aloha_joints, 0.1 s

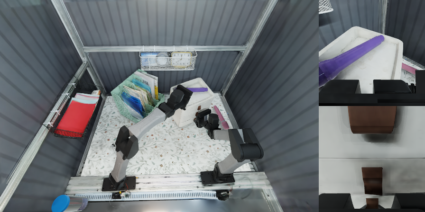R joints -1 94 31 35 -20 -11, 391 -257 44, 83 34 -44, 38 -93 1, 17. L joints -48 119 111 -12 0 1, 415 -149 254, 64 -69 -34, -74 -68 -1, 0. Camera -107 54 899, 62 -3 -79, -6 -100 -1
[-0.830, 2.079, 1.941, -0.208, -0.006, 0.012, 0.00, -0.009, 1.640, 0.536, 0.616, -0.355, -0.191, 0.23]

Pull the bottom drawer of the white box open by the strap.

[-0.830, 2.092, 1.903, -0.229, -0.010, 0.004, 0.00, -0.013, 1.639, 0.547, 0.607, -0.367, -0.177, 0.00]
